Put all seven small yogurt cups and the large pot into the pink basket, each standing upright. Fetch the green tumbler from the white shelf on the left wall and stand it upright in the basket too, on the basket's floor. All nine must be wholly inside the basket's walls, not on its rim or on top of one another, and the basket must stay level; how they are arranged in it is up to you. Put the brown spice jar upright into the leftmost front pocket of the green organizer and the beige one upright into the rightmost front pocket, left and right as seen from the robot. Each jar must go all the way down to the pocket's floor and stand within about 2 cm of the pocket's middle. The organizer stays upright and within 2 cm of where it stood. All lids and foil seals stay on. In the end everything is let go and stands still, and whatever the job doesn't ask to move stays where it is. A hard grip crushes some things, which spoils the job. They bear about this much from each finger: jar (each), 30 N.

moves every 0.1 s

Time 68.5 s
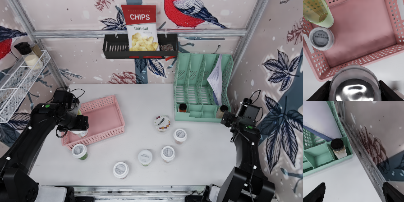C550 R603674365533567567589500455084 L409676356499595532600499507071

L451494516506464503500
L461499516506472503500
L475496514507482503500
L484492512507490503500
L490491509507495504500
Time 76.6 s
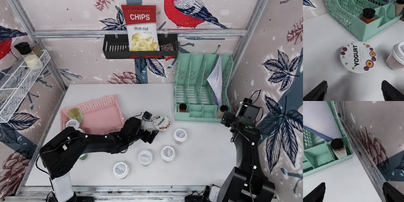C550 R603674365533567567589500455084 L500697371561549563573498432084

L520482508511506495500
L511485507508504496500
L509488506506503497500
L508490506505502497500
L507490506505502497500
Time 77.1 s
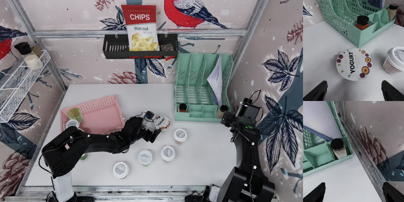C550 R603674365533567567589500455084 L502694371564544563571500429084

L506492506504501497500
L504495504
L501498502
hold
hold
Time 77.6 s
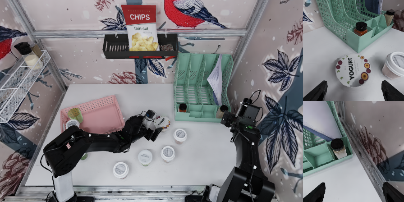C550 R603674365533567567589500455084 L504692372566540564570500428084

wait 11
L500510500
L501519501
L501533503
L501543503
L501545503
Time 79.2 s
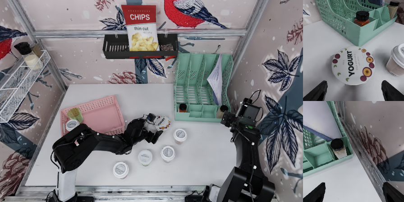C550 R603674365533567567589500455084 L505703373565543563570500428084

L502541504
L506528508502500498500
L508517510503500497500
L512505515503500497500
L515496518504500496500
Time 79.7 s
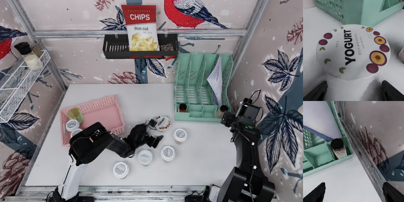C550 R603674365533567567589500455084 L506716374564545562569500428084

L516495518504500497500
L514498517502500498500
L512502515
L511504514
L506506509
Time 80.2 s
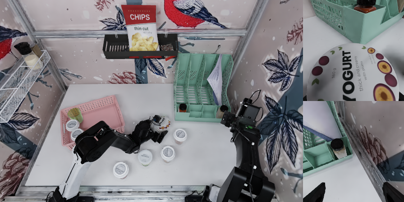C550 R603674365533567567589500455084 L513714381566539564569500428084

L502507505
L499508502
L499507502
L499506502
L499506502
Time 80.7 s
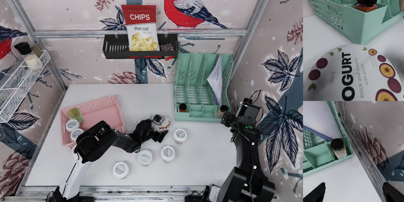C550 R603674365533567567589500455084 L513714381566540564569500428084

L499505501
L499503501
hold
hold
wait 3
L500500500501500500495
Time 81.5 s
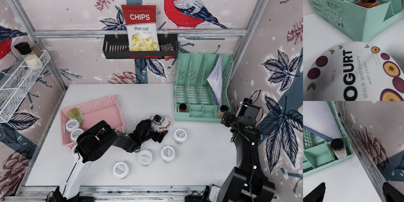C550 R603674365533567567589500455084 L513716382565541563570500428084

L500500500501500500495
L500500500501500500494
L500499500500500500494
L500499500500500500494
L500499500500500499494
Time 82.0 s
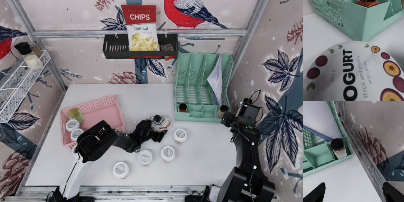C550 R603674365533567567589500455084 L513716382565542563569500428074

L500499500500500499494
L500499500500500500494
L500499500500500500494
L500499500500500500494
L500500500500500500494
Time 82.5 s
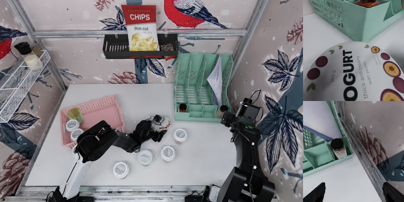C550 R603674365533567567589500455084 L513716382565541563569500428068

L500500500500500500494
L500500500500500500495
L500500500500500500507
hold
hold
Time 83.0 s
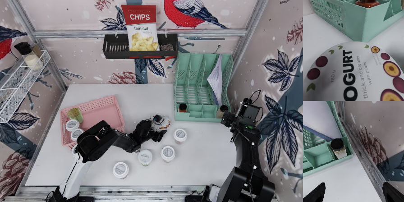C550 R603674365533567567589500455084 L513716382565541563569500428068

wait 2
L500489500
L500478500
L496457500
L493435500
L478416502502497498500
L466404504504494496500
